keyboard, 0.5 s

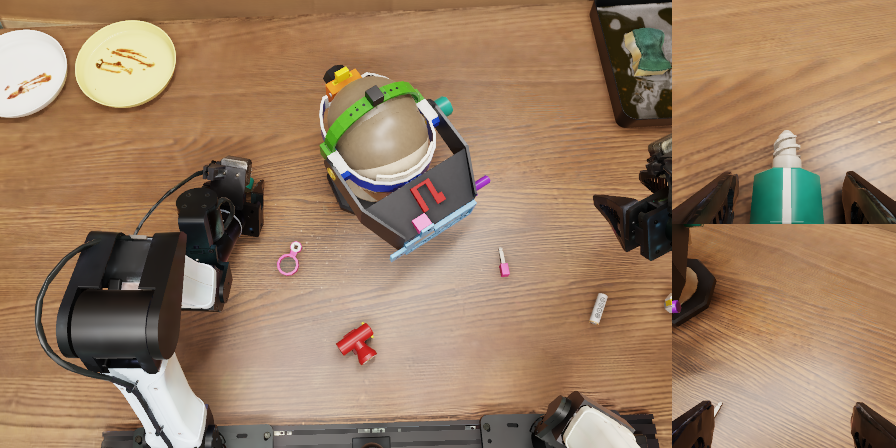R 345 667 271, -35 65 68, 89 0 46, 65. L -177 872 374, 17 49 85, 98 0 -20, 51. Camera 888, -3 94 33, 100 3 0

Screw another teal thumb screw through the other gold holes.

L> f1 x40
